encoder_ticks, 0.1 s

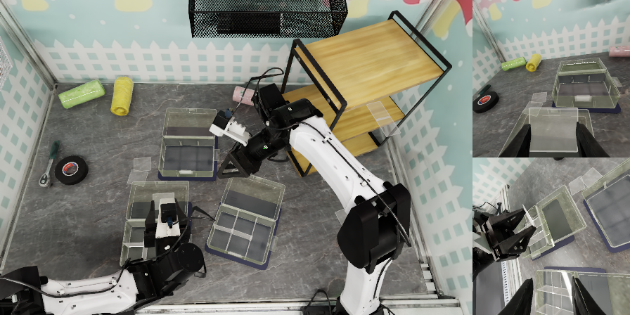R joints 25 115 105 -68 -48 -28, 324 -10 194, -20 73 -65, 78 -28 -55, 39. L joints -66 83 22 28 -74 -20, 255 136 132, 97 19 -15, 16 -97 -20, 47. Camera -5 -3 863, 47 -5 -88, -2 -100 4
2335,3359,3239,1275,1499,1731,39,1294,2988,2302,2365,1209,1821,47

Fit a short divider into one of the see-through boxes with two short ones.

2335,3359,3239,1275,1499,1731,40,1297,3078,2282,2773,1342,2182,44
